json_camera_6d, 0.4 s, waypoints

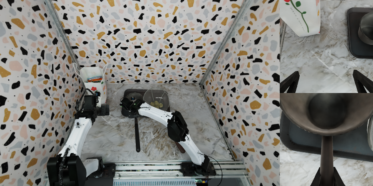R -32 158 930, 1 26 96, 99 -15 3, 18. L -263 106 835, -1 -2 100, 100 0 1, 92. Camera 901, 2 -64 -77
{"right": {"position": [-0.032, 0.158, 0.930], "rotation": [-0.152, -0.953, 0.261, 0.988, -0.149, 0.030], "gripper": 0.018}, "left": {"position": [-0.263, 0.106, 0.835], "rotation": [-0.001, -1.000, -0.023, 1.000, -0.001, 0.014], "gripper": 0.092}}

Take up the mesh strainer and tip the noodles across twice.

{"right": {"position": [-0.025, 0.106, 0.883], "rotation": [-0.183, -0.969, 0.168, 0.979, -0.163, 0.124], "gripper": 0.000}, "left": {"position": [-0.261, 0.107, 0.835], "rotation": [-0.007, -1.000, -0.023, 1.000, -0.008, 0.020], "gripper": 0.093}}
